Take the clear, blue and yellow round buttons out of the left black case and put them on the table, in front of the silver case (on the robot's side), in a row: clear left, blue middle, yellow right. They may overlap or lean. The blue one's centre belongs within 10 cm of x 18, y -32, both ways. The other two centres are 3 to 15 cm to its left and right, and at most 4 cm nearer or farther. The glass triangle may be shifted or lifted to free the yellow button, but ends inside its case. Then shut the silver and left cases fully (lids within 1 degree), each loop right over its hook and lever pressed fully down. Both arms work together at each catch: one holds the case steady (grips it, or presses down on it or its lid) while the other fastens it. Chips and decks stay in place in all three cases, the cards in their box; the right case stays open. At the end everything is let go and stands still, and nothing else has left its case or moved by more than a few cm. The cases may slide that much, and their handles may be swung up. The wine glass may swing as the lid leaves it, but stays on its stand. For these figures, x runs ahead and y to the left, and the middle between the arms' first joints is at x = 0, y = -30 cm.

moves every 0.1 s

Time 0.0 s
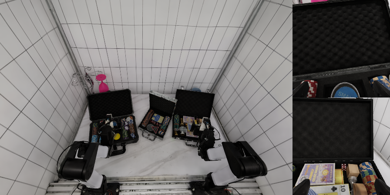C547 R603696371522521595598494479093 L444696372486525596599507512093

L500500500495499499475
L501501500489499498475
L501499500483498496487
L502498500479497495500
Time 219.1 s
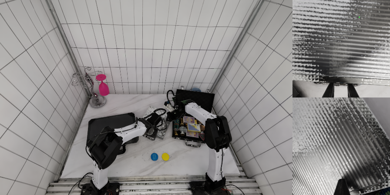C547 R545705380458590511580531551000 L515709356515592536593499463022

R516548467480501488500 L490511495503500502516
R515548467480501488500 L489511493506500501509
R515548467480501488500 L487516492508500501500
R515548467480501489500 L477535483507500506500
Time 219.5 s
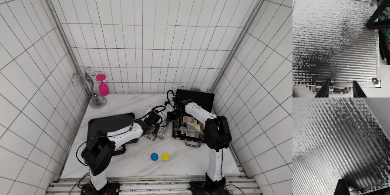C547 R545705380459590511580530551000 L520696361530579553592491462034

R515548467480501489500 L468559473503499512500
R515548467480501488500 L467567472497499517500
R515548467480501488500 L469562476493499518500
R515548467480501489500 L469557479497499516500
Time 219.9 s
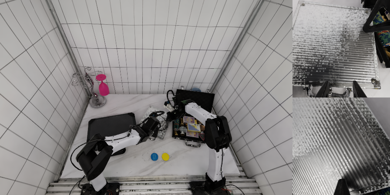C547 R545705380459590511580530551000 L520697360533571562592491462034

R515548467480501489500 L467560476495500517500
R515548467480501488500 L465564473491500520500
R515548467480501488500 L468560477489500521500
R515548467480501489500 L468561477488500521500
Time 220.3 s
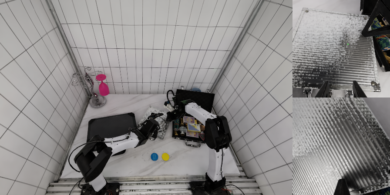C547 R545705380459590511580530551000 L520697360534566567592490462034

R515548467480501489500 L467563475486501522500
R515548467480501488500 L467564474486501522500
R515548467480501488500 L468562474486501521500
R515548467480501489500 L472556476493501517500
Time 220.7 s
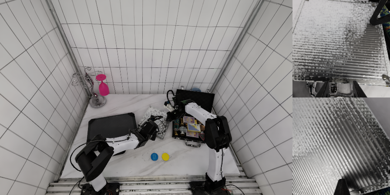C547 R545705380459590511580530551000 L516705357529571564593497462034

R515548467480501489500 L477543479501501510500
R515548467480501488500 L485525485510501503500
R515548467480501488500 L495507496510500499500
R515548467480501489500 L502494504509499497500
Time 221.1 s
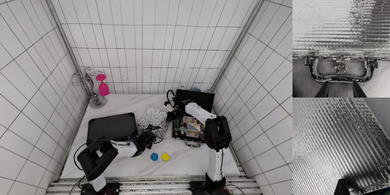C547 R545705380459590511580530551000 L510715351525570567592505460034

R515548467480501489500 L503490507505499497500
R515548467480501488500 L500495503
R515548467480501488500 L498500500
R515548467480501489500 L497501499
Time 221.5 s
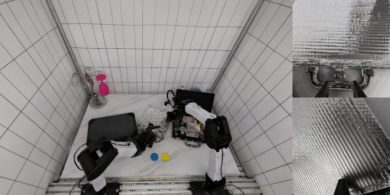C547 R545705380459590511580530551000 L512713352526567569592504461034

R515548467480501489500 L496501499
R515548467480501488500 L497501499
R515548467480501488500 L497501498
R515548467480501489500 L498501498
R515548467480501488500
R515548467480501488500
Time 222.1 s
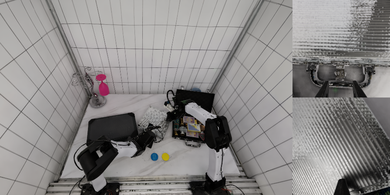C547 R545705380459590511580530551000 L511714352525568569592505461034

R515548467480501489500
R515548467480501489500
R515548467480501488500
R515548467480501488500
R515548467480501488500
R515548467480501489500 L501502502504500497500
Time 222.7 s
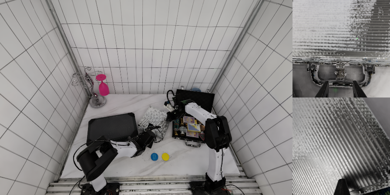C547 R545705380459590511580530551000 L511714352526568569592505461034

R515548467480501489500 L502503503508501495500
R515548467480501488500 L502506505512501493500
R515548467480501488500 L503506508516501492500
R515548467480501489500 L505504509513501493500
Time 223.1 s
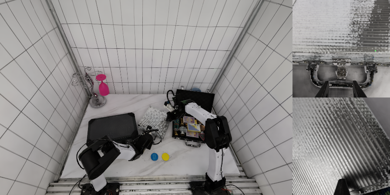C547 R545705380459590511580530551000 L510716352529561574592504460034

R515548467480501489500 L505501509512501493500
R515548467480501488500 L507496510512500493500
R515548467480501488500 L506499510510500494500
R515548467480501489500 L505504509507500497500
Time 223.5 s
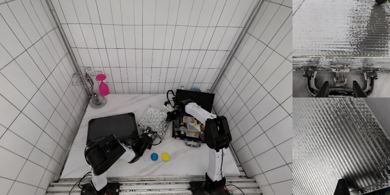C547 R545705380459590511580530551000 L512716354533552579592502460034

R515548467480501488500 L504505509505500498500
R515548467480501488500 L503505507504500499500
R515548467480501488500 L501504506503500499500
R515548467480501488500 L500503505
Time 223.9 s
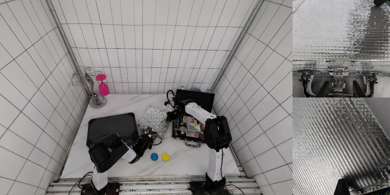C547 R545705380459590511580530551000 L513717355535549580591502459034

R515548467480501489500 L500503504
R515548467480501489500 L499504504
R515548467480501488500 L498506503
R515548467480501488500 L498505502
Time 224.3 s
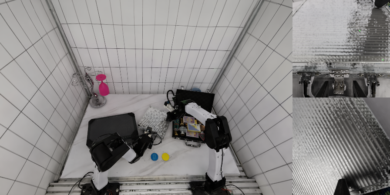C547 R545705380459590511580530551000 L513717356534548581591502460034

R515548467480501489500 L499502501
R515548467480501489500
R515548467480501489500
R515548467480501488500 L499502500500500500484
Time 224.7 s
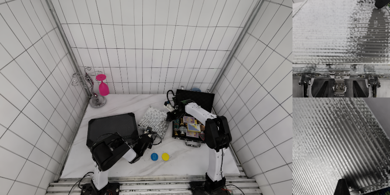C547 R545705380459590511580530551000 L513717356535547581591502460030

R515548467480501488500 L499502500499500501484
R515548467480501489500 L499502499499500501491
R515548467480501488500 L501502498
R515548467480501488500 L501502498
R515548467480501489500 L501502498
R515548467480501489500 L501502498
R515548467480501488500 L501502498
R515548467480501488500 L501502498
R515548467480501489500 L501502498
R515548467480501489500 L500502499
R515548467480501488500 L500502499
R515548467480501489500 L500502499
R515548467480501489500 L500502499
R515548467480501488500 L500502499
R515548467480501488500 L500501499494500503500
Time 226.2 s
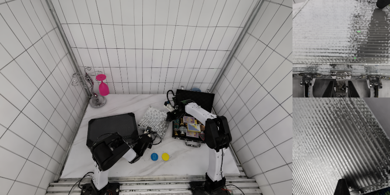C547 R545705380459590511580530551000 L513717356534547581592503460020

R515548467480501489500 L499501499489500506500
R515548467480501488500 L499501499483500509500
R515548467480501489500 L500500498479500510500
R515548467480501489500 L500501498477500510500
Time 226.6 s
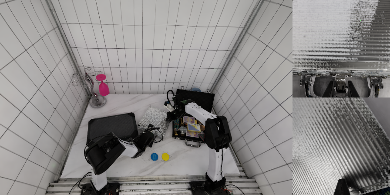C547 R545705380459590511580530551000 L513717356528563572592506460020

R515548467480501488500 L500501498476500510500
R515548467480501488500 L500501498476500510500
R515548467480501489500 L500502498476500509500
R515548467480501489500 L501505500477500509500
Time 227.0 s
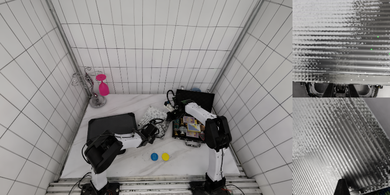C547 R545705380459590511580530551000 L513717356520580556591507459020

R515548467480501488500 L502509502479499508500
R515548467480501488500 L502508503485499505500
R515548467480501488500 L503504503492499502500
R515548467480501488500 L502500501496499499500
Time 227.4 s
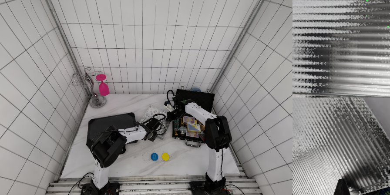C547 R545705380459590511580530551000 L513718356512591540590507457020

R515548467480501489500 L502500502
R515548467480501489500 L502501502
R515548467480501488500 L502501503
R515548467480501488500 L502501503
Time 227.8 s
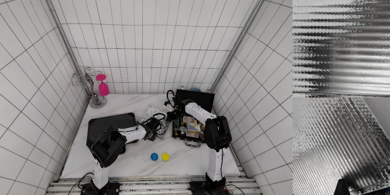C547 R545705380459590511580530551000 L513718356513591539590506457020

R515548467480501489500 L502501502
R515548467480501489500 L502500502
R515548467480501488500 L502500502
R515548467480501488500 L502500502
